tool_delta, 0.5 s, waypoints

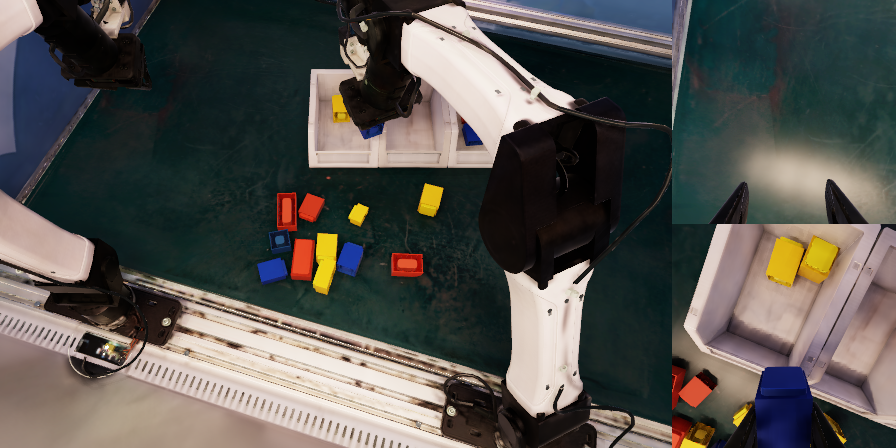R 52 567 462, -9 97 24, 92 -1 40, 31. L -331 545 518, 2 94 33, 100 -1 -3, 52. Camera 699, -1 90 44, 100 1 0

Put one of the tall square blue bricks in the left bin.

R559485504488511545469 L500500500500500500499
